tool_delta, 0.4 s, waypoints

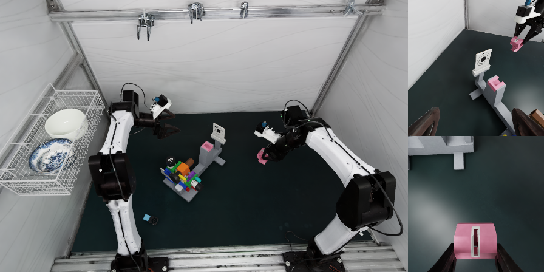R 254 704 498, -35 91 24, 64 5 77, 44. L -124 625 594, 88 40 25, 29 -6 -95, 89. Camera 875, 0 77 64, 100 1 0

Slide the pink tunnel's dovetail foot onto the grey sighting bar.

R630417552496511497487 L500500500500500500499
